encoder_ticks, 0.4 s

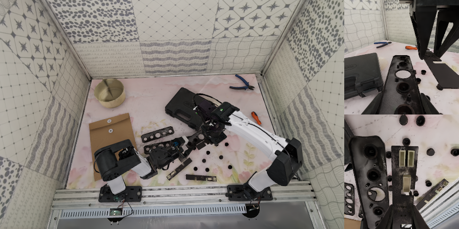R joints 42 88 80 -79 0 98, 206 -120 161, 2 3 -100, -83 -56 -3, 24. L joints -61 99 18 77 -5 4, 207 -32 125, 56 -83 -8, -83 -56 -4, 49. Camera -139 38 977, 51 2 -86, -1 -100 -2
2530,3054,2960,1149,2053,3160,24,1357,3173,2248,2922,1994,2089,49

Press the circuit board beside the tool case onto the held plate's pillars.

2521,3129,3033,1176,2047,3134,8,1357,3173,2248,2922,1994,2089,25
